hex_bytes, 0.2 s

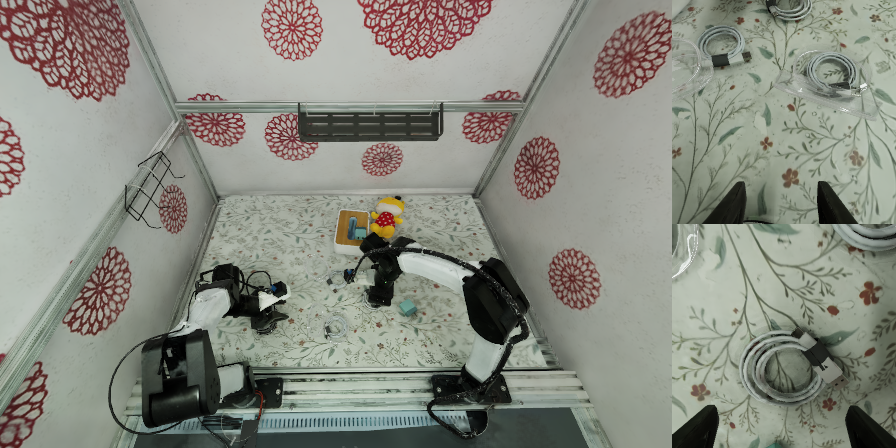R 128 821 399, -13 99 1, 16 1 99, 79. L -159 797 335, 72 67 19, 26 -1 -96, 44. Camera 879, 0 77 64, 100 0 0

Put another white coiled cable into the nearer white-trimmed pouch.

7F97FC80D800800800243800800800800800800860
